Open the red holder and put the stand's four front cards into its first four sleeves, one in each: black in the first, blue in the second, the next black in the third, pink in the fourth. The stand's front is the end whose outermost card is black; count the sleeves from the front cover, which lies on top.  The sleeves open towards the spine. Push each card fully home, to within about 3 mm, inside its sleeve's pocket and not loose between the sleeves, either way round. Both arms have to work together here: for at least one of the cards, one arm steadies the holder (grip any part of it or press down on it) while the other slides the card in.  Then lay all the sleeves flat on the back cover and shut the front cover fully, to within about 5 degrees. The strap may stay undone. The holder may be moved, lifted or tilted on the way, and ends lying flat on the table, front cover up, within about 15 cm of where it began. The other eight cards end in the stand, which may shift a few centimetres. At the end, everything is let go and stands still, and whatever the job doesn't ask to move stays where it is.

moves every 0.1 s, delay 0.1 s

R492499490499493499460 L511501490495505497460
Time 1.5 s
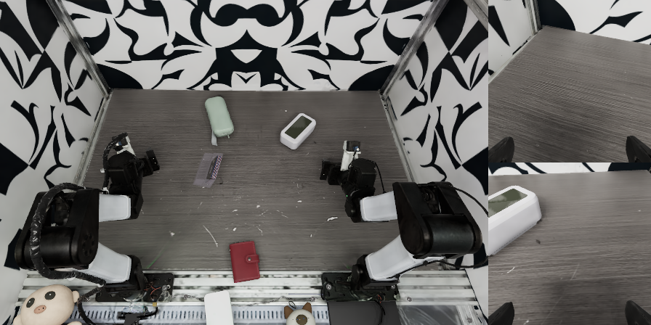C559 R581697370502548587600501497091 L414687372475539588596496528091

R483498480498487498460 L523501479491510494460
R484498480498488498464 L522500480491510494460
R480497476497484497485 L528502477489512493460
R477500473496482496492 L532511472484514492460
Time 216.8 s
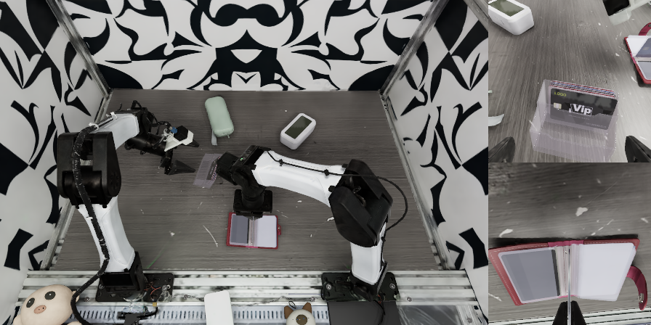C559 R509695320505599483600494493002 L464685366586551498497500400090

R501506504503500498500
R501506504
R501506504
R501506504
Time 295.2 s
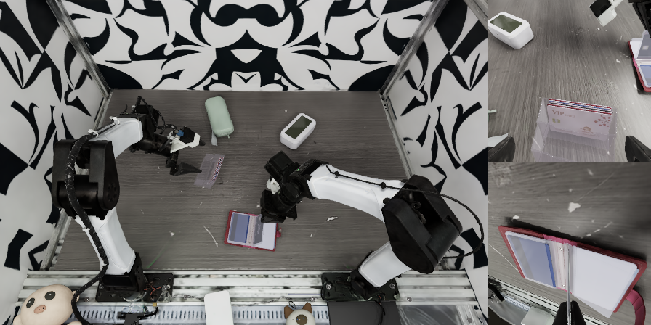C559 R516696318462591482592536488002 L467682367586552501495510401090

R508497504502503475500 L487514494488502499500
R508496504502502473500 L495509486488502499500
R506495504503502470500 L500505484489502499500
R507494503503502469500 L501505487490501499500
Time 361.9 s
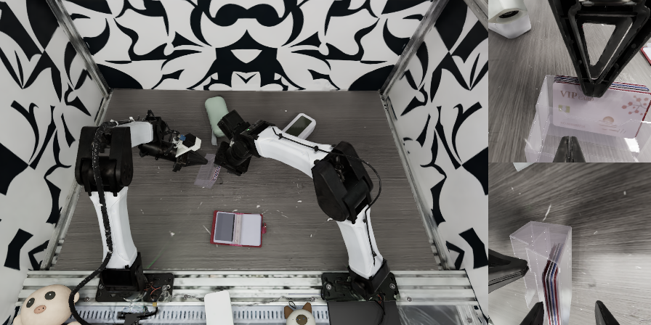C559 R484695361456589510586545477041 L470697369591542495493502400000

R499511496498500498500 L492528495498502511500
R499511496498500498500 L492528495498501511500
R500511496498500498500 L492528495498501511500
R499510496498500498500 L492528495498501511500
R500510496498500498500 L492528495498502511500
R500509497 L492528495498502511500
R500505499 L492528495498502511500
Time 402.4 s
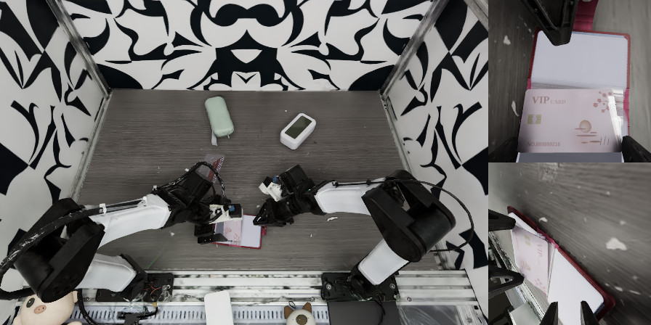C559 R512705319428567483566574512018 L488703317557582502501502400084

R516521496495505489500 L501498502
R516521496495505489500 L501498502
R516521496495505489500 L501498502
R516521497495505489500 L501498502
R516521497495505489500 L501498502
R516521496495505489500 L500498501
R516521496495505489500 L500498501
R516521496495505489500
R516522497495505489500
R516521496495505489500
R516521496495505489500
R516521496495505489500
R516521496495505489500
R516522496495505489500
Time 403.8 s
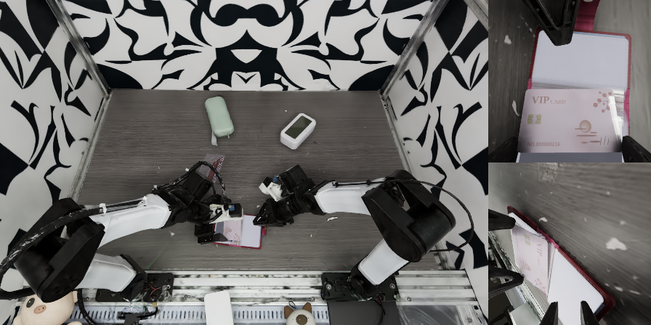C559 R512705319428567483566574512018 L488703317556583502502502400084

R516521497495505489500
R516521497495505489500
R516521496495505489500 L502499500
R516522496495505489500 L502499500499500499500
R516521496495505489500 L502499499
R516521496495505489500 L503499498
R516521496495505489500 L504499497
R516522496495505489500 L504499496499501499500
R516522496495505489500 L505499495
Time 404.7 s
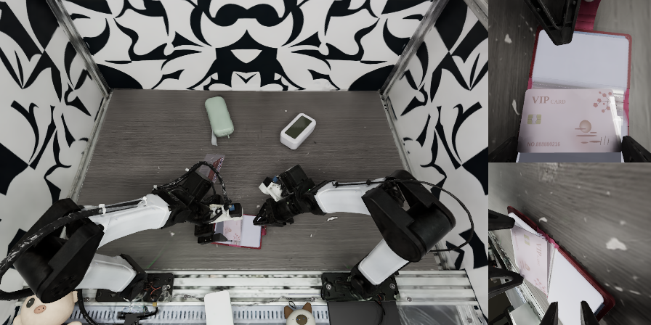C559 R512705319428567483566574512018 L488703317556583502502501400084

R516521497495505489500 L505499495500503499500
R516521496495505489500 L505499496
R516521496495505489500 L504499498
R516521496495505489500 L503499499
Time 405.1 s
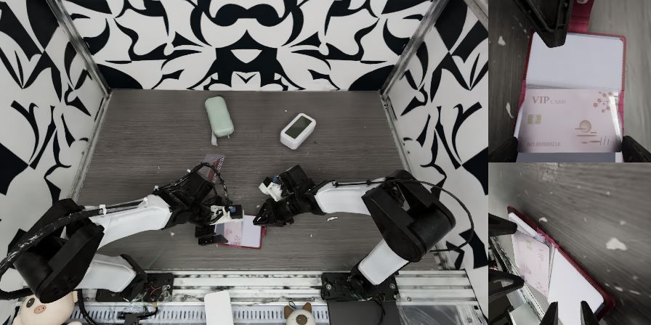C559 R512705319428567483566574512018 L489703316556583501501501400084

R516522497495505489500 L503499499
R516522496495505489500 L503499499
R516521496495505489500 L503499499
R516521496495505489500 L503499499
R516521497495505489500 L502499500
R516521497495505489500 L502499500
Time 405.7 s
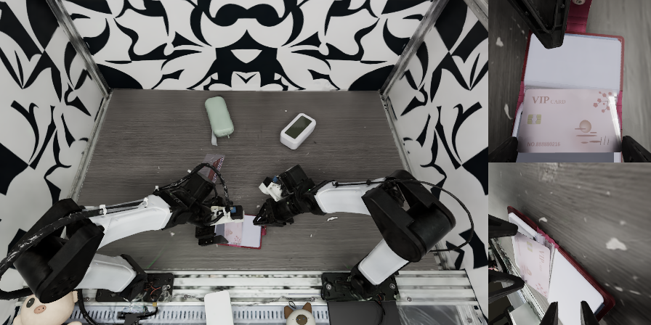C559 R512705319428567483566574512018 L489703316556583501500501400084

R516522496495505489500 L502499500
R516521496495505489500 L502499500
R516521496495504489500 L502499500
R516521496495505489500 L502499500
R516521496495505489500
R516521496495505489500
R516521496495505489500
R516522496495505489500
R516522496495505489500
R516521496495505489500
R516521496495505489500 L503500500499502499500
R516522496495505489500 L504500501499503499500
R516521497495505489500 L505500501499504499500
R516521496495505489500 L504499502499505499500
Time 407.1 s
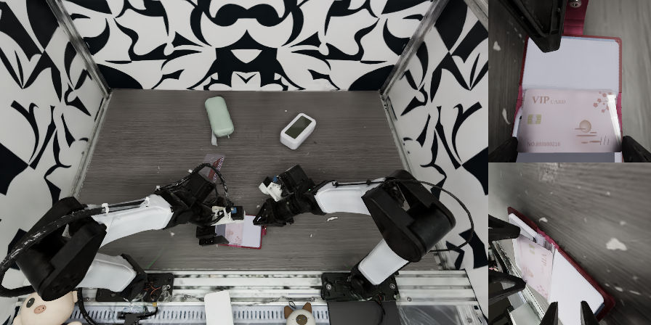C559 R512705319428567484566574512018 L490704315557582499497501400084

R516522496495505489500 L504499502499504498500
R516522496495505489500 L503499502499504498500
R516522496495505489500 L503499502498503497500
R516522496495505489500 L503499501498502497500
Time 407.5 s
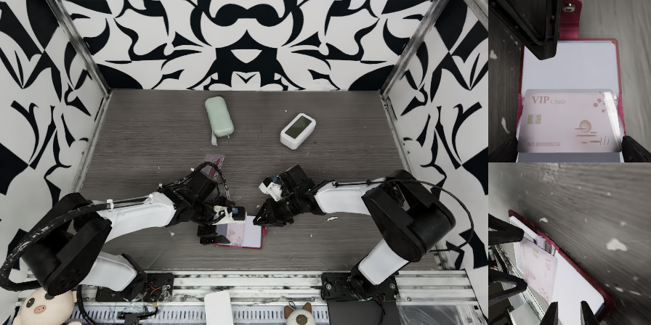C559 R512705319428567484566574512018 L491704316558581496493500400084

R516522496495505489500 L503499501499502498500
R516522496495505489500 L503499502
R516522496495505489500 L502499501
R516522496495505489500 L502499501
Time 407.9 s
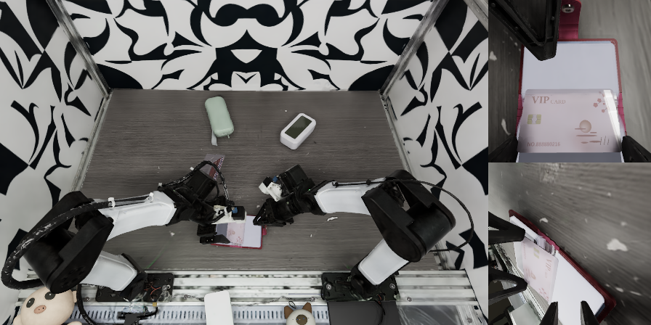C559 R512705319428567484566574512018 L491704316558581496492500400084

R516522496495505489500 L502499501
R516522496495505489500 L502499501
R516522496495505489500 L502498501
R516522496495505489500 L502498501
R516522496495505489500 L502498500499499497500
R515523496495505489500 L502498499498498496500
R515524496495505489500 L502499499498498494500
R514525496495505489500 L502499499498498492500
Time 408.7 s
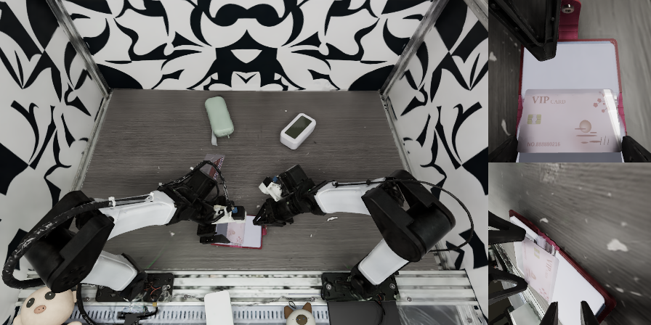C559 R512705319428567484566574512018 L491704316559581495492500400084

R515525496495505489500 L504499498498499492500
R516525496495505488500 L506498498498499492500
R516525495495504488500 L508498498498499493500
R516525495495504488500 L509498498499499493500
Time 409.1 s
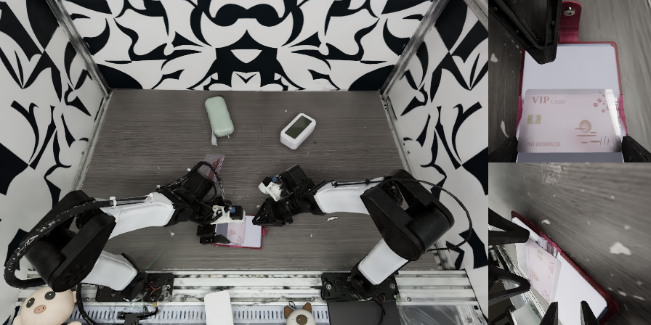C559 R512705319427566484565575512018 L491704316563578495493500400084

R517525495495504488500 L509498498499499494500
R517525495495505487500 L508498499499499495500
R517525495495505487500 L507498499499500495500
R517525495495505487500 L507498499499500495500
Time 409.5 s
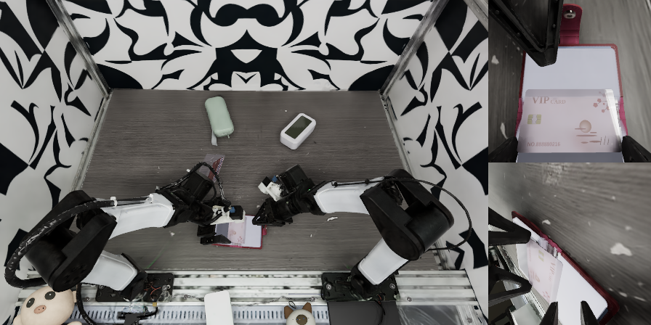C559 R511705319427566484565575512018 L492704316564577496493500400084

R517525495495504487500 L507498499499500495500
R517525495495504487500 L507498499499500495500
R517525495495504487500 L507498498499500496500
R517525495495504487500 L507498499499500496500
R517525495495504487500 L505497499499500496500
R517525495495504487500 L504496499499500496500
R517525495496504487500 L503495499499500497500
R517525495495504487500 L503495499499500497500
R517525495495504487500 L503495499499500497500
R517525495495504487500 L503495499499500497500
R517525495495504487500 L503495499499500497500
R517525495495504487500 L503495499499500497500
R517525495495504487500 L503495499499500497500
R517525495496504487500 L503495499499500497500
R517524495496504487500 L503495499499500497500
R517525495495504487500 L503495499499500497500
R514522496496504489500 L502495499499500497500
R512520496497504490500 L501495499499500497500
R511518496497504490500 L501495499499500497500
R509516497497504491500 L500495499499500497500
R507514497498504493500 L500495499499500497500
R505512498498504494500 L500495498499500497500
R506513497498504493500 L500495498499500497500
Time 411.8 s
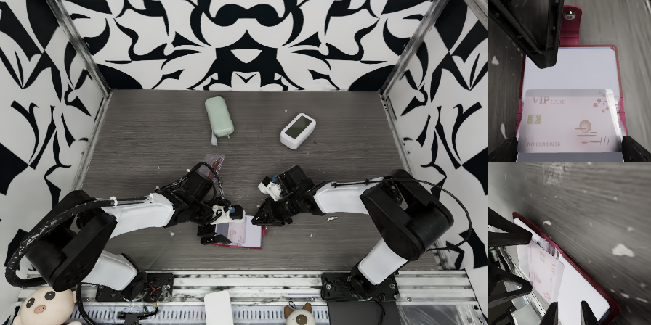C559 R511705319426566484565575512018 L492704316564577495493500400084

R507513498498503493500 L500495498499500497500
R508513497498503493500 L500495498
R509513497498503493500 L500496498
R509514497497503492500 L500496498
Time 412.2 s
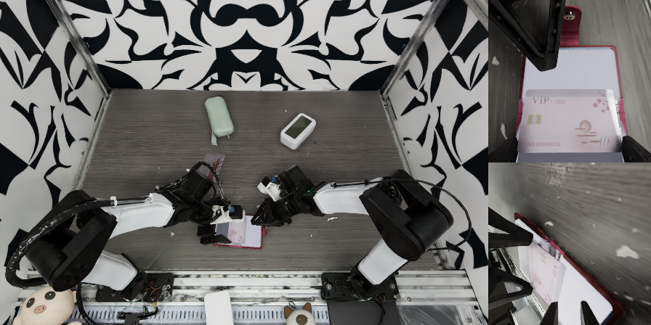C559 R511705319426566484565575512018 L492704316565576495493499400084

R509514497497503492500 L500496498
R509514497497503492500 L500497498
R509514497498503492500 L501498499
R509514498498503492500
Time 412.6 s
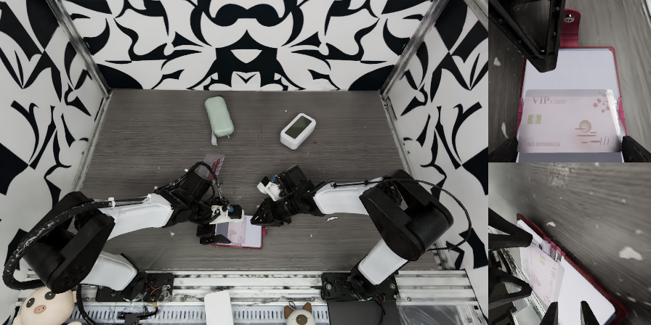C559 R510705319426565484564576512018 L492703316566575495494499400084

R510514498498504492500
R509514498498504492500
R510514497497503492500 L503499499
R510514497497503492500 L505500499500500498500
R510514497497503492500 L507500500
R510514497498503492500 L510500500501500499500
R510514497498503492500 L512501500
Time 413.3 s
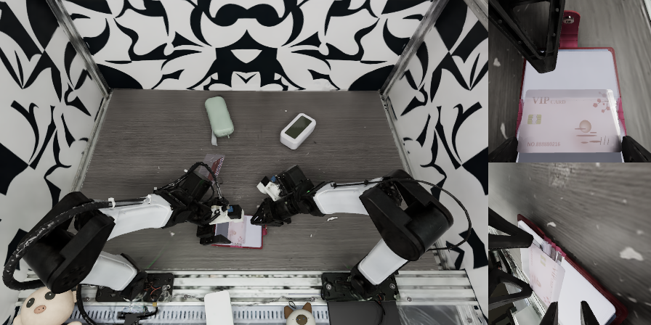C559 R510705319426565484564576512018 L492703315566575495494499400084

R510514497497503492500 L513502501
R510515497497503492500 L511502502
R510515497497504492500 L509502504
R510515497497504492500 L507502505
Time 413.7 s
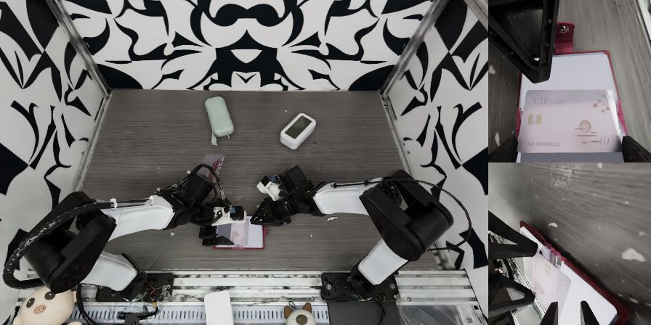C559 R510705319425565484564576513018 L494703314567574494493498400084

R510515497497503492500 L506502505
R511515497497503491500 L506502505
R511515497497503491500 L506502505
R510515497497503492500 L505502506
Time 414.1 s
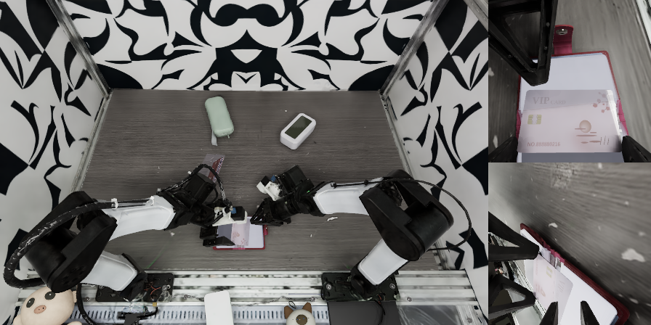C559 R510705319425565485564576513018 L495703314567574494493498400084

R510515497497503492500 L503501506
R510515497497503492500 L501501506
R510515497497503492500 L501501506
R510515496497503492500 L501500506
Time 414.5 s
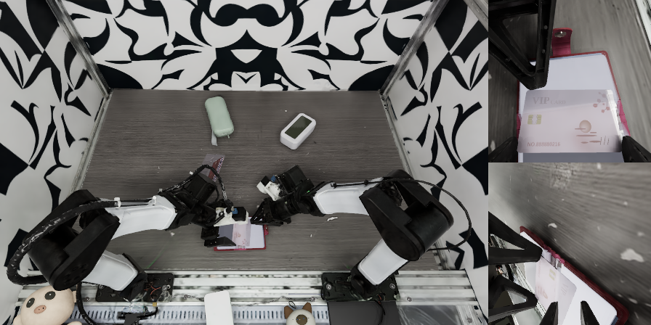C559 R510705319426565485564576513018 L495704314567574493493498400084

R506506497498497494500 L500500503502496501500
R501497498498491497500 L500499501502494500500
R506497493498491497500 L499499498502491500500
R511498487498494498500 L495501497502488501500
R515501480497497498500 L492503498502489503500
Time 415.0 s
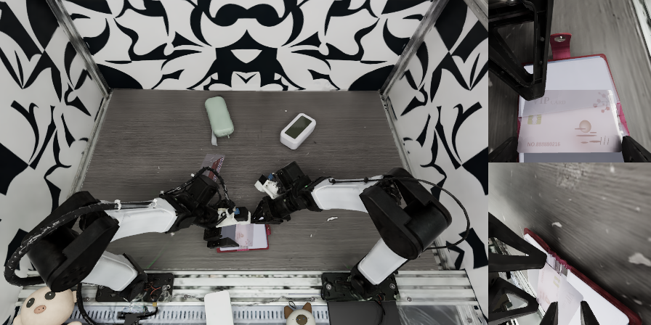C559 R510704319428566480564575518018 L497703312569572496497498400084

R515502477497499498500 L492503503502492503500
R512503482498500498500 L491504507503493503500
R509504488 L490505509503493504500
R510509491497501495500 L489505509503493504500
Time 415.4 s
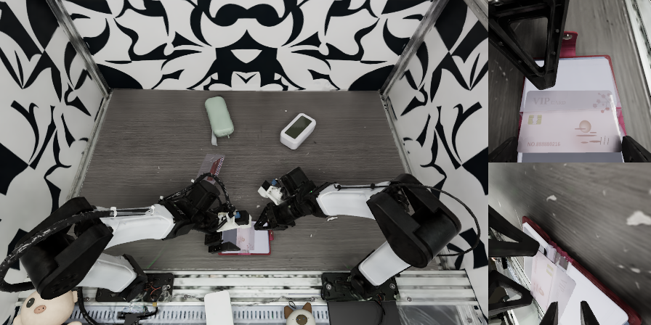C559 R513704315428566480564575519018 L498702310570571496498496400084

R512513491496502493500 L489505510503493504500
R515516489495502491500 L490505509503494504500
R516518489495502490500 L492504508503495504500
R518519488494502488500 L493504508502496503500
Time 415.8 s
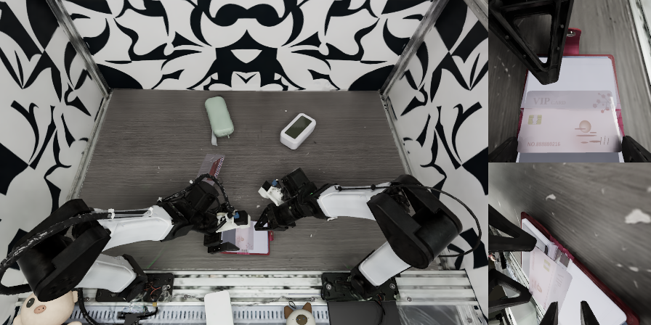C559 R513704315428566480563575519018 L497702310570572498500497400084

R519521487494502487500 L494504507502497503500
R521523486493503486500 L495503506501497502500
R522525485493503485500 L496503505501497502500
R523526485493503485500 L496503505501498502500
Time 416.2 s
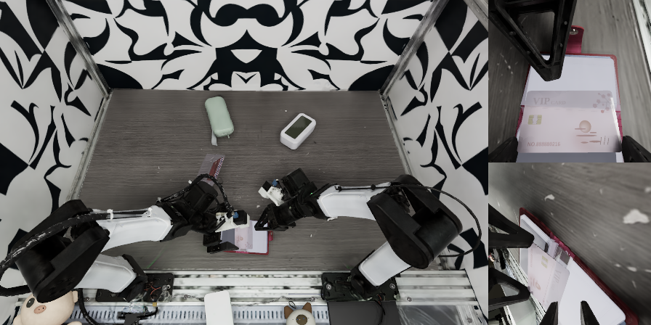C559 R513705315428567481564575519018 L497702311569572499501498400084

R523526485493503485500 L497503504501498502500
R523526485493503485500 L497503504501498502500
R523526485493503485500 L497503504501498502500
R523526485493503485500 L497502504501498502500
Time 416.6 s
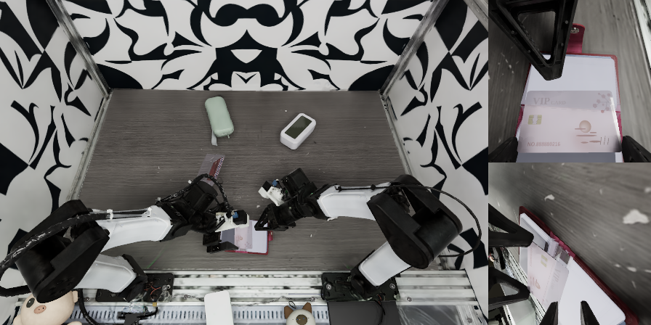C559 R513705315428567481564575520018 L496703311569572499501498400084

R523526485493503485500 L497503504501498502500
R523526485493503485500 L498502503
R523526485493503485500 L498502503
R523526485493503485500 L498502504501498502500
R523526485493503485500 L499502503501504500500
R523526485492503485500 L501502502501509498500
R523526485492503484500 L504502501500509498500
R523526484492503484500 L508502498499507499500
R523525484492503485500 L510501496499505500500
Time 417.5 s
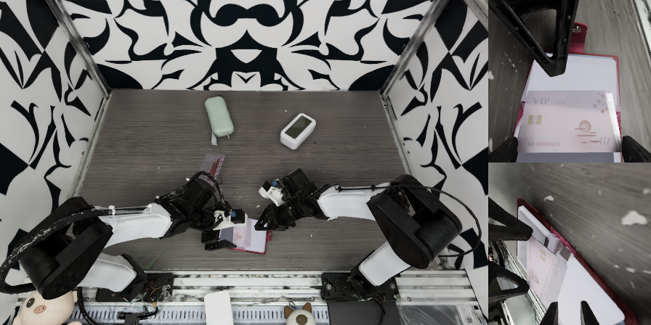C559 R513705315428567481564574520018 L496703312570571498497501400084

R523525484492503485500 L512501496498504500500
R522525484492503485500 L514501495498504500500
R522525484492503485500 L516502495498504501500
R522525484492503485500 L514501496498504500500
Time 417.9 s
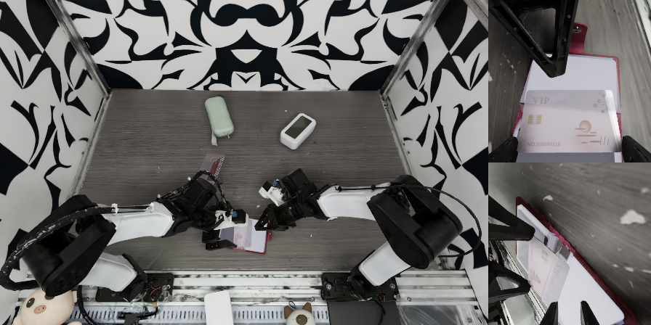C559 R514705315428567481564574520018 L496704313569572497496500400084

R522525484492503485500 L512500497498503500500
R522525485492503485500 L511499496498503499500
R522525485492503485500 L511499495498503499500
R522525485492503485500 L511499495498503499500
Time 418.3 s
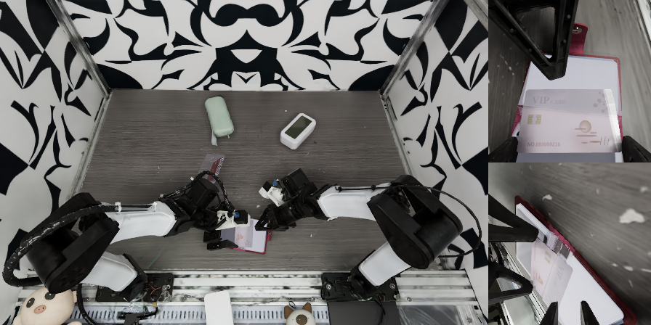C559 R514705315428567481564574520018 L497704313569573497496501400084

R522525485492503485500 L510498495498503499500
R522525485492503485500 L510498495498503499500
R522525485492503485500 L510498495498503499500
R522525485492503485500 L508499496
R522525485492503485500 L505499498499502499500
R522525485492503485500 L502499499500501500500
R522525485492503485500 L501500499
R522525485492503485500 L501500498
R522525485492503485500 L500499497
R522525485492503485500 L500499496
R522525485492503485500 L500499495
R522525485492503485500 L501500495
R522525484492503485500 L502500494
R522525484492503485500 L502500494
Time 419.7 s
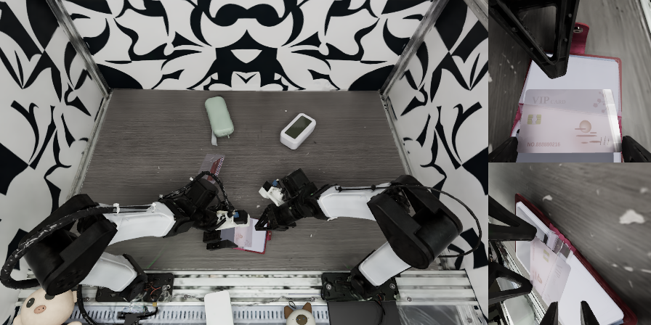C559 R514705315428567481564574520017 L497704313568573499496502400084

R522525484492503485500 L502500494
R522525484492503485500 L502500494
R522525484492503485500 L502500494
R522525484492503485500 L502500494
R522525484492503485500 L502500494
R522525484492503485500 L502500495
R522525484492503485500 L502500495
R522525484492503485500 L501500495
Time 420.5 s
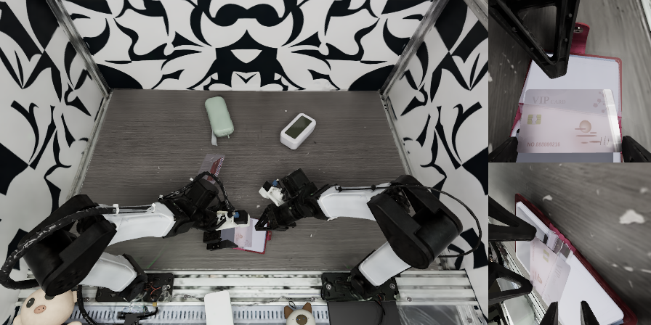C559 R514705315428567481564574520017 L497704313568573499497502400084

R522525484492503485500 L501500496
R522525484492503485500 L501500497
R522525484492503485500 L500500497
R522525484492503485500 L500500497
R522525484492503485500 L500500497
R522525485492503485500 L500501497
R522525484492503485500 L500500497
R522525484492503485500 L500500497
R522525484492503485500 L500501497
R522525484492503485500 L500500498
R522525484492503485500 L500500498
R522525484492503485500 L500500498
R522525484492503485500 L500500498
R522525484492503485500 L500500498
R523527488494503485500 L500500497499503500500
R524528491495504484500 L500500497498504500500
R524530493497505483500 L500500496497505501500
R525531496498505482500 L500499496496506501500
R525532497498505482500 L500499495496506501500
R525531497498505482500 L501499496496508502500
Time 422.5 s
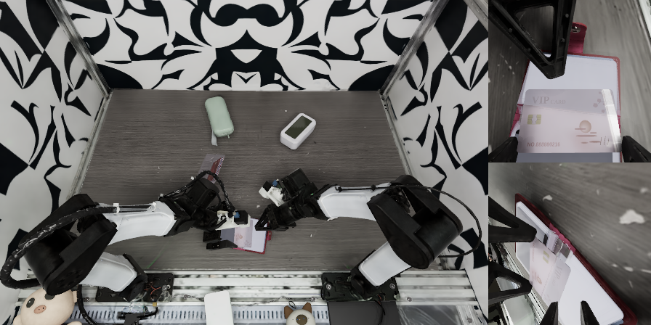C559 R514705315428567481564574520017 L497704313567574497494502400084

R525531497498505482500 L501499497496509502500
R525531497498505482500 L501499498497511502500
R525531497498505482500 L501499498497511502500
R525531497498506482500 L500499497497508502500
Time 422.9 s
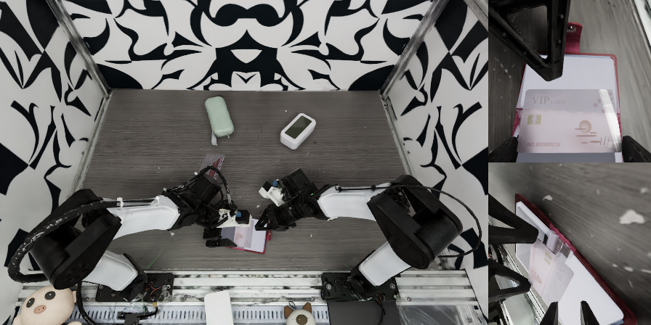C559 R514705315428567481564574520017 L497704313565575492487501401084

R525531497498506482500 L500500497497506501500
R525531497498506482500 L499500496497504500500
R525531497498506482500 L500500496497503500500
R525531497498506482500 L500500496498503500500
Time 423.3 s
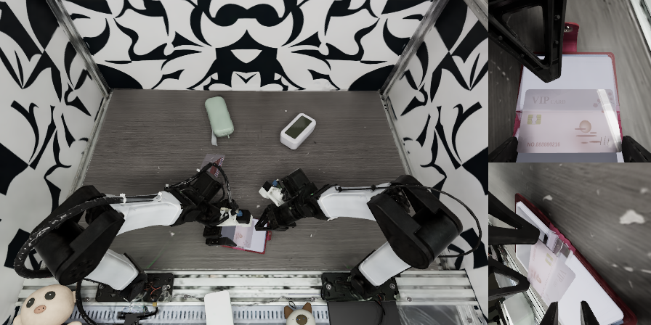C559 R514705315428567481564574520017 L497704313564576490484500401084

R525531497498505482500 L500500496498503500500
R525531497498506482500 L500500497498503500500
R525531497498506482500 L500499497
R525531497498506482500 L500499497
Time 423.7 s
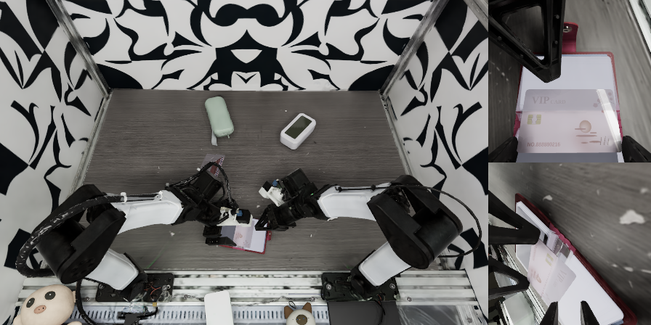C559 R514705315428567481564574520017 L497704314564576488482500402084

R525532497498506482500 L500499497
R525531497498506482500 L500499498
R525531497498506482500 L500499498
R525531497498506482500 L500499498
R525531497498506482500 L500499498
R525531497498506482500 L500499498
R525531497498506482500 L500499498
R525531497498506482500 L500499498
R525531497498506482500 L500500498
R525531497498506482500 L502500500500499500500
R525531497498506482500 L503501502501499501500
R526532497498506482500 L505502502
R525531497498506482500 L507502502501498502500
R525531497498506482500 L509503501501498502500
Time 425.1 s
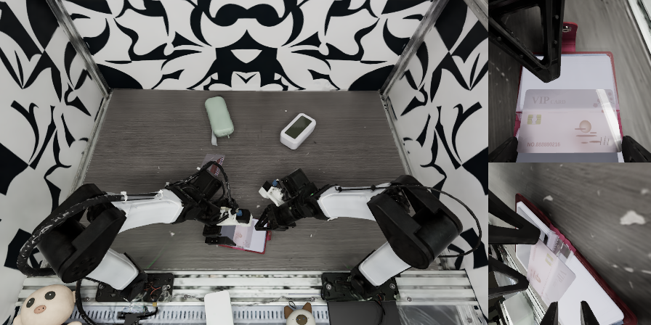C559 R514705315428567482564574520017 L497703314564576488481500402084

R526532497498506482500 L511504501502497502500
R526532497498506482500 L512505500501497502500
R525531497498506482500 L512506500501497502500
R525531497498506482500 L510505501501498501500
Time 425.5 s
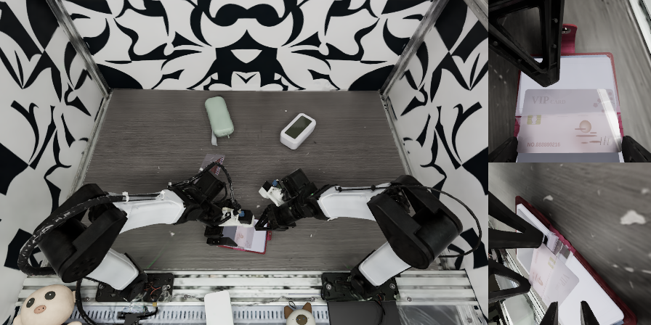C559 R514705315428567482564574520017 L498704313563577488482499402084

R525531497498506482500 L507504501501497501500
R526531497498506482500 L505504502501497501500
R525532497498506482500 L505504502501497501500
R526532497498506482500 L505504502501498501500
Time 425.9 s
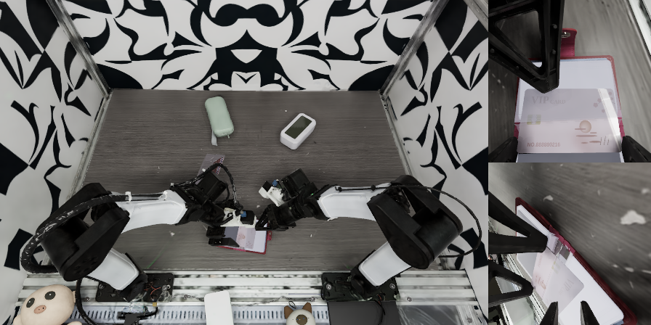C559 R514705315428567482564574520017 L499704313563577488482499402084

R526532497498506482500 L505504502502498501500
R525531497498506482500 L503504502502498501500
R525531497498506482500 L501503503501498502500
R526532497498506482500 L499503503
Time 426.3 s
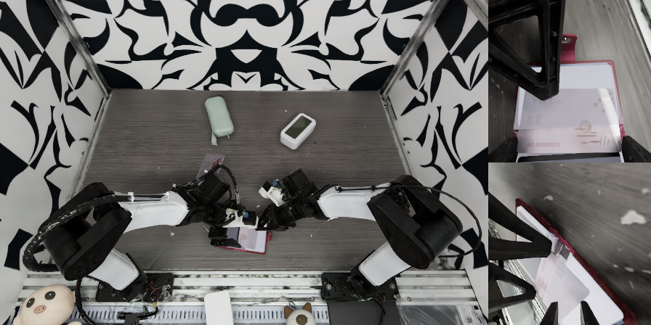C559 R514705315428567482564574520017 L501704312563577489483499402084

R526531497498506482500 L498503503
R526532497498506482500 L498503503
R525532497498506482500 L498503503
R525531497498506482500 L497502503
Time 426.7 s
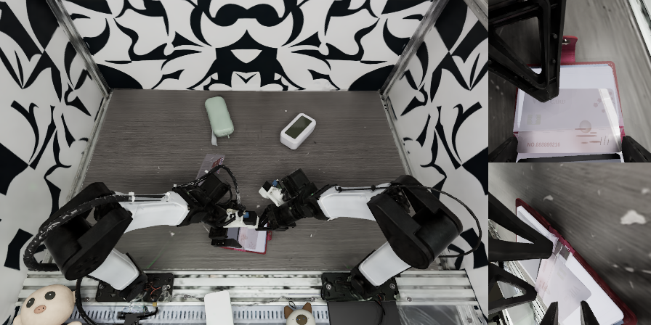C559 R514705315428567482564574520017 L501704312563577488483499401084

R525531497498506482500 L497502503
R526532497498506482500 L497502503
R526532497498506482500 L497502503
R525531497498506482500 L497502503
R525532497498506482500 L497502503
R526531497498506482500 L498502503
R526531497498506482500 L498502504
R525531497498506482500 L498501503
R525531497498506482500 L499501503
R526531497498506482500 L499501502
R526532497498506482500 L499501502
R526532497498506482500 L499501501
R525531497498506482500 L500501501501498501500
R525531497498506482500 L501501502501496501500
R526531497498506482500 L501502502501495501500
R526531497498506482500 L501502501501495502500
R526532497498506482500 L500502501501496501500
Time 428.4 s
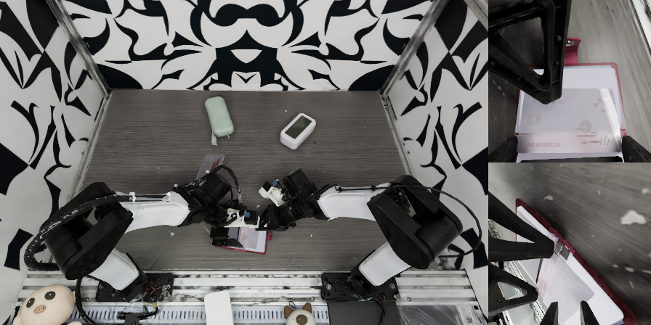C559 R514705315428567482564574520017 L502704313562577490485499401084

R526532497498506482500 L499502501501496501500
R525531497498506482500 L498502501501497501500
R525531497498506482500 L498502501501497501500
R526532497498506482500 L498502501
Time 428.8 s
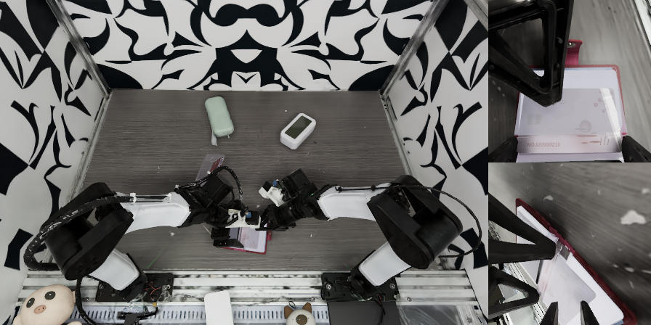C559 R514705315428567482564574520017 L502704313562578490485499401084

R526531497498506482500 L498502501
R526531497498506482500 L498501501
R526532497498506482500 L498501501
R518522498498505487511 L498502501
R510512499498504493511 L498502501
R503504500498503497507 L498501501
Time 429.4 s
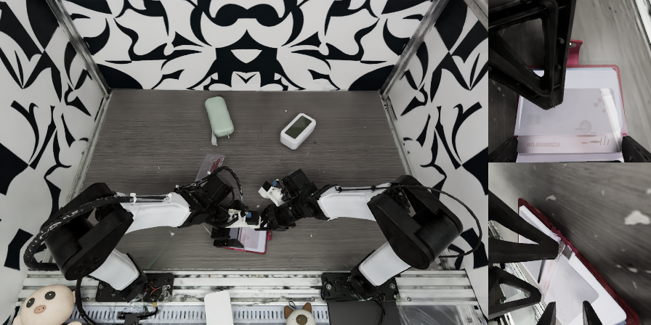C559 R513704315427566481563575521024 L502705313562578491486499401084

R497497502498503501500 L498501501
R503493502494510503500 L498501501
R510489501491517504500 L498501501
R520484500492512510500 L498501501
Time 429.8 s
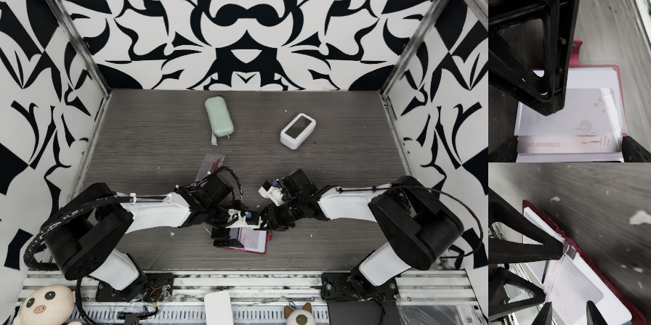C559 R513704314426565483562576517027 L502705313562578491486500401084

R525479500494505516500 L499500500500499499500
R516482499495499515500
R511480502497499517500 L502497499500502496500
R507479505498499517500 L505494499500503493500
